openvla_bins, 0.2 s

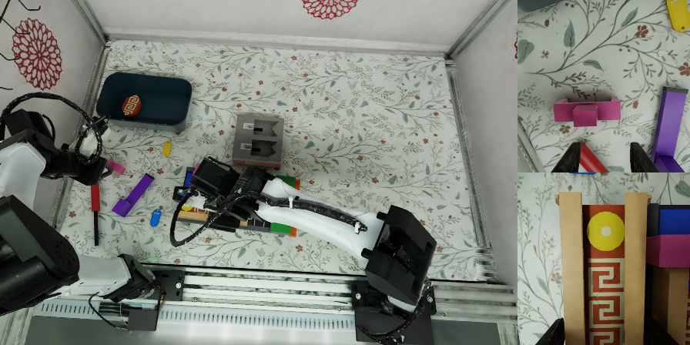R -97 89 726, -36 27 89, 12 -94 33, 67. L -404 -13 764, 12 7 99, 91 40 -14, 41. Camera 800, 2 -33 -94

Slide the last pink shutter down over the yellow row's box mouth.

128 128 128 128 128 128 182 127 125 131 129 128 127 115
